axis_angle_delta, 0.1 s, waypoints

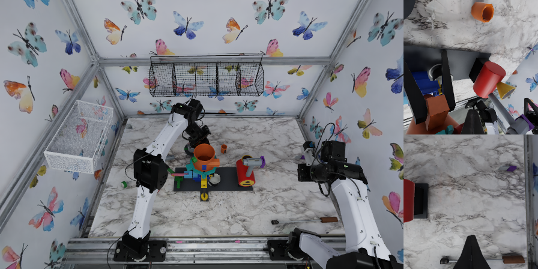R 247 -346 191, 48 0 -88, 0 -100 0, 0. L 383 23 185, -11 -57 -82, 34 -79 51, 0. Camera -114 60 881, 63 0 -77, -1 -100 0

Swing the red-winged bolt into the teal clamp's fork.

right position: -0.1 0.0 0.0; rotation: 0.22 0.07 0.97 0.3
left position: -0.2 0.3 0.4; rotation: 0.81 0.54 0.22 0.8
